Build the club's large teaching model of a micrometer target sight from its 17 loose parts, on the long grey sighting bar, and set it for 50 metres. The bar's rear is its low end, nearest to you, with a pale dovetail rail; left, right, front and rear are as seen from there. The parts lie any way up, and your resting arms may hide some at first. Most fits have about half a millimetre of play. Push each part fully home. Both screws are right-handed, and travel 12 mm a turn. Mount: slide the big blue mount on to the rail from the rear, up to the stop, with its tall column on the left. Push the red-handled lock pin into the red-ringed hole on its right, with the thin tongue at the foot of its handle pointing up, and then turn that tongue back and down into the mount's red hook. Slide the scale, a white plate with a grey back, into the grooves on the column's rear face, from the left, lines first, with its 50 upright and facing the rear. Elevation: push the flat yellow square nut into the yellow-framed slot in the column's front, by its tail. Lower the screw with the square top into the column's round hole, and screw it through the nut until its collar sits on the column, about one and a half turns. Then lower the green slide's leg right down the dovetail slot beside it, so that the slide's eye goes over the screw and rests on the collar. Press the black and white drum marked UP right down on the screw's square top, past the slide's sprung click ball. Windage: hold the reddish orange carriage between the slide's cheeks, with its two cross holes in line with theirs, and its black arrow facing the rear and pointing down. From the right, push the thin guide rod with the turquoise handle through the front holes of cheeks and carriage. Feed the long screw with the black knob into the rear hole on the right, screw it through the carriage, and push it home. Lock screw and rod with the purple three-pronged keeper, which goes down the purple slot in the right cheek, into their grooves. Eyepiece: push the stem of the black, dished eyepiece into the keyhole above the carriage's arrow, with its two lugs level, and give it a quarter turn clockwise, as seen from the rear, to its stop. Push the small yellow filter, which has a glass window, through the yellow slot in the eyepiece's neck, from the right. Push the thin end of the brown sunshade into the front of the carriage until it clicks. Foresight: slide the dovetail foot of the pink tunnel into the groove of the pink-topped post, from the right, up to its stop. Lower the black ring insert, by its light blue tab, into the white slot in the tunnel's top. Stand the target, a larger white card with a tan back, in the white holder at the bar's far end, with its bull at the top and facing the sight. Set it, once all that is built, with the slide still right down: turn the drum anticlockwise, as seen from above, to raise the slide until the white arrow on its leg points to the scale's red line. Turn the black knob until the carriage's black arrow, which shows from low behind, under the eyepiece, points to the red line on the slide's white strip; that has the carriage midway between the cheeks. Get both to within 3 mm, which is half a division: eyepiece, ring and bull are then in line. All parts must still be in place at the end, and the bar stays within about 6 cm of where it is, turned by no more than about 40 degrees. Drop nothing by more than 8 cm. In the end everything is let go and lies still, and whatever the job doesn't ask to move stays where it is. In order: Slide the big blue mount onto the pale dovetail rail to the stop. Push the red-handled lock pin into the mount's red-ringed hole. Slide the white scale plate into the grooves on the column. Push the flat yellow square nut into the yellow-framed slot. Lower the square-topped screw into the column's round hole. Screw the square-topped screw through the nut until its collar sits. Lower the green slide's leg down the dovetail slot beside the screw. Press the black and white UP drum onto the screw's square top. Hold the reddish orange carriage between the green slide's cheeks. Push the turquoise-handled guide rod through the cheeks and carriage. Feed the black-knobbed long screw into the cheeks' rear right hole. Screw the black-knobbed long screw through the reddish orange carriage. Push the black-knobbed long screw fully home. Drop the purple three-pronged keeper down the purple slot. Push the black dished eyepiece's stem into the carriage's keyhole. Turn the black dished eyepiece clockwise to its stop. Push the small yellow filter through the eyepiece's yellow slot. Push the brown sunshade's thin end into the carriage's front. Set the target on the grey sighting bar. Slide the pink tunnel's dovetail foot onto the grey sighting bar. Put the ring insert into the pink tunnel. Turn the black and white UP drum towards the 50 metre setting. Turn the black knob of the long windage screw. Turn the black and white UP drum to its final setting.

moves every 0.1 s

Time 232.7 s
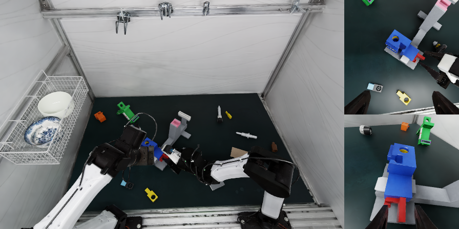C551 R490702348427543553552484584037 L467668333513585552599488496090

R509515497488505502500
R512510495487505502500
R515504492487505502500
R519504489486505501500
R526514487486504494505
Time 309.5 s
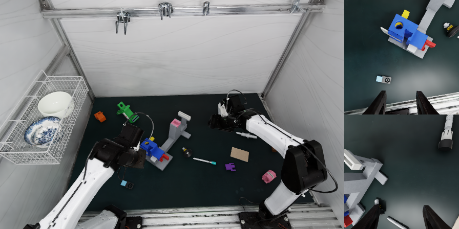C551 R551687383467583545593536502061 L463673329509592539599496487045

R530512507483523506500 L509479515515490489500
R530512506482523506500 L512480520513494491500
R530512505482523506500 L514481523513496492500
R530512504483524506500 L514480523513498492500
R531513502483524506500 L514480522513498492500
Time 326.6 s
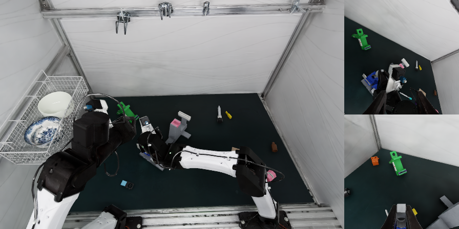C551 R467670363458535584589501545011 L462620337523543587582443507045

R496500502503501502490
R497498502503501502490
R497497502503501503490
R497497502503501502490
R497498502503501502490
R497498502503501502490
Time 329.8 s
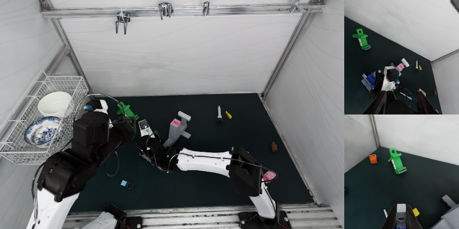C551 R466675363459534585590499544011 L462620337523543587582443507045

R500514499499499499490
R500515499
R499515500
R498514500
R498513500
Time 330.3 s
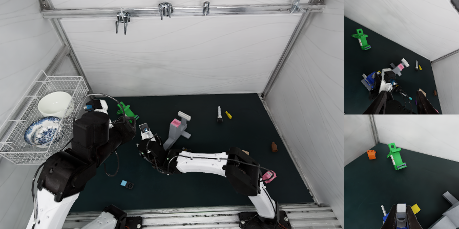C551 R466681363460535584590498544011 L462620337523543587582443507045

R498510500
R499512500
R499515499
R499517499
R499519499498499498490
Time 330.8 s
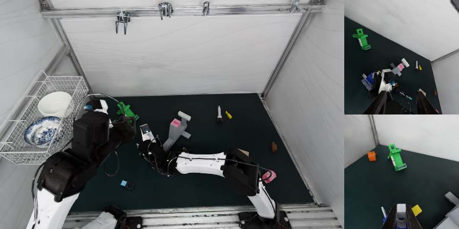C551 R466683364459533585590500543011 L462620337523543587582443507045

R500520498498499497490
R500515498498499498490
R500511498
R500511498498499498490
R500511498498499498490
R500511498498499498490
R500511498498499498490
R500511498498499498490
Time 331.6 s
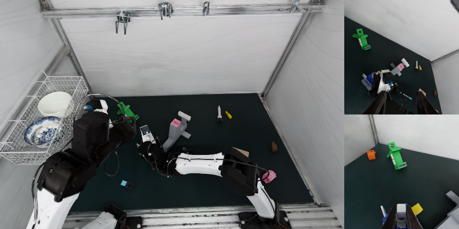C551 R466684364459533585590500543011 L462620337523543587582443507045

R501511498498499497490
R500510498498499497490
R501510498498499497490
R501510498498499497490
R501510499498499497490
R501509499498499497490
R501509499499499497490
R501509499
R501509499499499498490
R501509499498499498490
R501509499498499497490
R501509499498499497490
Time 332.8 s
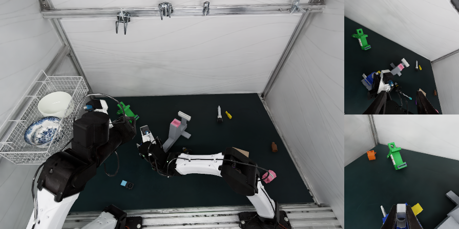C551 R466684364459533585590500543011 L462620337523543587582443507045

R501509499498499497490
R500504499499499499490 L501507506496500502500
R500498499500500500490 L502513511493499504500
R500498499500500500529 L504525518487499507500
R500499499500500500529 L505533522483499509500
R500496499500500501522 L503536522480499509500
R498480501503501505500 L502537519479499508500
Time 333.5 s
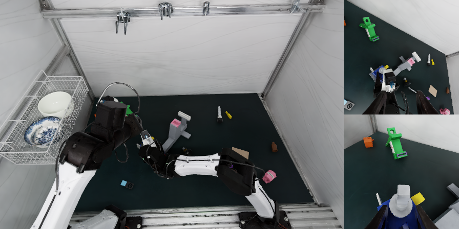C551 R467694362461540583589494545038 L465633345516563576587454520045

R499468496505501509500 L500536516479499508500
R501467490506502511500 L499534512479499507500
R505471484505502510500 L498533511479499506500
R509473480504502509500 L498534511478499506500
R514470482504500508500 L498535510477499505500
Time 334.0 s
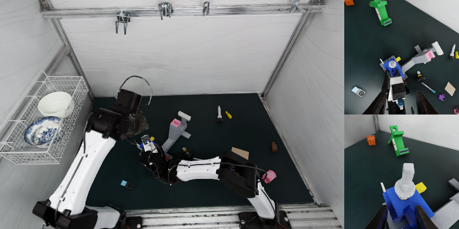C551 R469695356459539583589495546038 L465648353507583555589470534045

R519468485504498508500 L498535509476500504500
R527461490505494508500 L498532507477500504500
R532454495507490509500 L499530506478500503500
R520444501508491512500 L499520501484500502500
R517429504512489516500 L498518500485500501500
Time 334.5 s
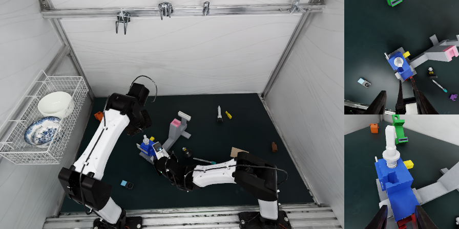C551 R481698349454543577584492554038 L465659358503594534590483541045

R518426503514487517500 L497517500486500501500
R523433500514487515500 L498516503486500501500
R524432497516486515500 L499520504485500501500
R521433495517486516500 L499520503485501500500
R520437494517487515500 L498518501487500500500
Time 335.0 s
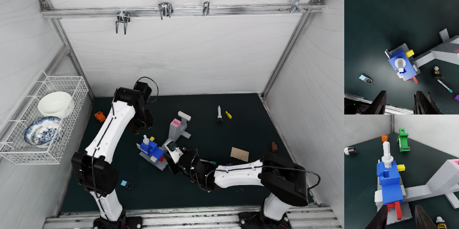C551 R494689346438535571573492568038 L466667361501598519590491543045

R513440496516490514500 L498518501487501500500
R508443498515492514500 L499517501488501500500
R507448498514494513500 L499517502488501500500
R507452500513496512500 L499516500489500500500
R504453503511498512500 L498513498491500500500
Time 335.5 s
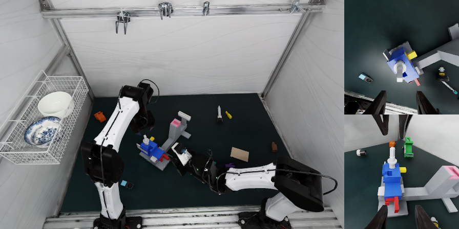C551 R498685343430529566566489574038 L466674363501600508590496543045

R501454506510500512500 L498510497492500499500
R501455507509501512500 L498509498493500499500
R502456507509501512500 L497510498493500499500
R502457507508502512500 L498511499493500500500
R501461506507501511500 L498510498494500500500
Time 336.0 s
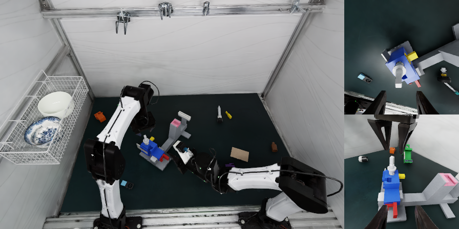C551 R498679344428521566566490574038 L466677364501600504590497543045

R500473504505501508500 L498508497494500500500
R499486503503501504500 L497505497495500500500
R499494502 L497504496495500500500
R499498501 L497504496495500500500
L497504496495500500500
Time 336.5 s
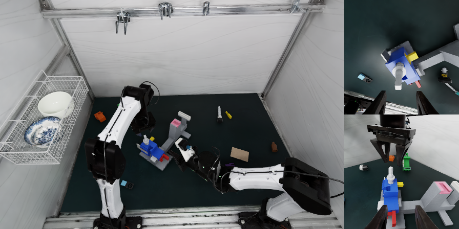C551 R498674344428515567567491574038 L466677364501600504590497543045

L497504496495500500500
L497503497496500500500
L498501497
L499499497
L500499498
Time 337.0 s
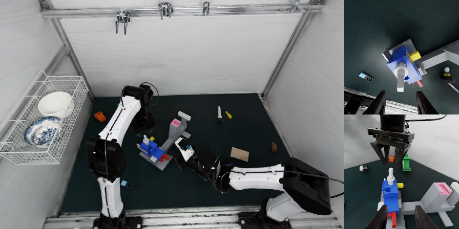C551 R498673344428515567567491574038 L466678364502600500590499543045

hold
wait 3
L500503500
L500506500
L500510500501500499500
L499512499
